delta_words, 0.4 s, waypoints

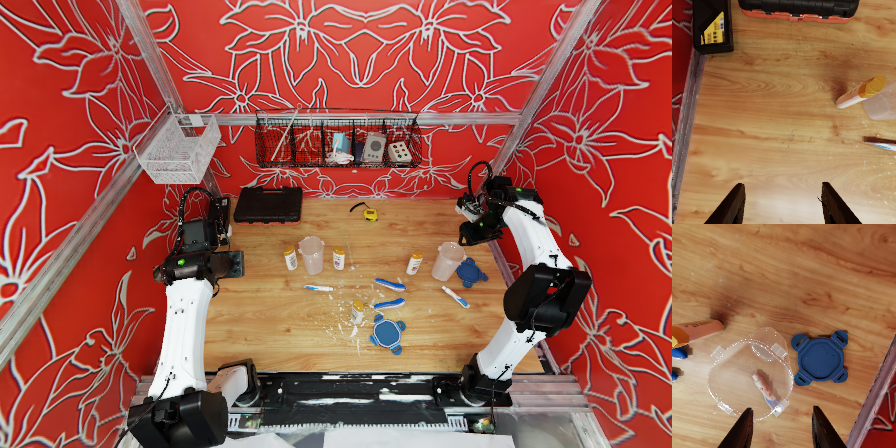R 410 683 507, -7 97 23, 96 0 29, 41. L -289 644 400, -6 83 55, 100 1 10, 51. Camera 873, 0 76 65, 100 0 0

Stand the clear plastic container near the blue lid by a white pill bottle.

R right 1 down 6 away 5 tipaway 1 tipleft 1 open 1 L right 0 tipaway 0 open 1
